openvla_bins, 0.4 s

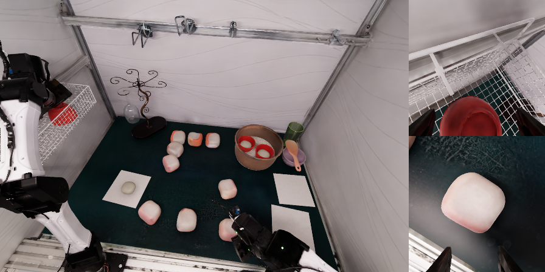R 129 368 656, -21 37 91, 89 -31 33, 49. L -545 -120 653, -52 -4 86, 60 -73 33, 90. Camera 804, 4 -69 -72

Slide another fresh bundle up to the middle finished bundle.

124 144 149 128 128 128 133 148 116 100 144 123 139 243
